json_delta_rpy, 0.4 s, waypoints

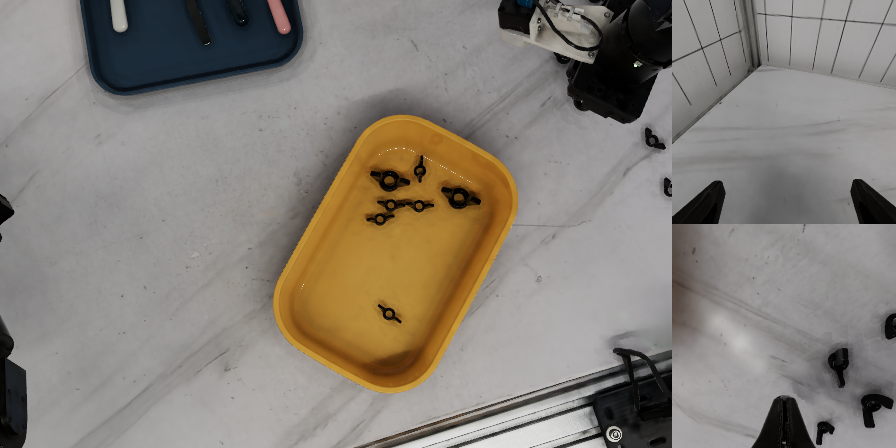R 321 -282 46, 3 14 -99, 74 -67 -8, 5. L 395 349 99, 89 33 -32, 35 -94 3, 91. Camera 156 8 772, 14 -3 -99, -29 -96 -1

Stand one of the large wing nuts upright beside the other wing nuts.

{"right": {"position": {"x": -1.4, "y": -4.8, "z": -17.0}, "rotation": {"roll": -0.6, "pitch": 1.3, "yaw": 0.2}, "grip": 0.00}, "left": {"rotation": {"roll": 0.0, "pitch": -0.1, "yaw": 0.0}}}
